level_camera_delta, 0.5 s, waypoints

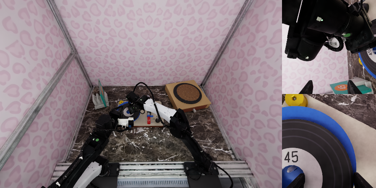R -58 792 517, -21 88 42, 89 -1 46, 70. L -131 636 404, 33 24 91, -8 97 -22, 49. Camera 888, -1 76 65, 100 1 0

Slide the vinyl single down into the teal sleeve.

R504449501505500503495 L572505463498530500501
